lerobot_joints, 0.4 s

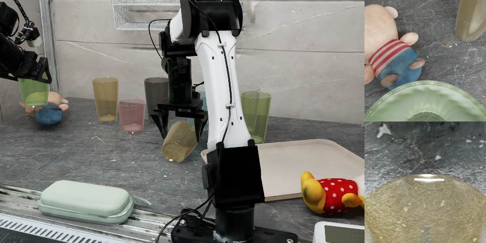R joints 33 118 91 -62 2 33, 340 -97 59, 2 -2 -100, -3 -100 2, 91. L joints 7 61 42 -22 5 5, 329 332 178, 74 0 -67, 0 -100 0, 83. Camera -551 -403 403, 90 31 -31, 32 -95 0
{"right_j1.pos": 32.5, "right_j2.pos": 118.5, "right_j3.pos": 91.2, "right_j4.pos": -61.6, "right_j5.pos": 1.7, "right_j6.pos": 33.5, "right_grip.pos": 99, "left_j1.pos": 6.9, "left_j2.pos": 61.4, "left_j3.pos": 41.9, "left_j4.pos": -21.9, "left_j5.pos": 4.8, "left_j6.pos": 5.3, "left_grip.pos": 90}

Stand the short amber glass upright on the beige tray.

{"right_j1.pos": 32.5, "right_j2.pos": 119.5, "right_j3.pos": 87.9, "right_j4.pos": -56.0, "right_j5.pos": 2.3, "right_j6.pos": 33.4, "right_grip.pos": 100, "left_j1.pos": 6.9, "left_j2.pos": 61.4, "left_j3.pos": 41.9, "left_j4.pos": -21.9, "left_j5.pos": 4.8, "left_j6.pos": 5.3, "left_grip.pos": 47}
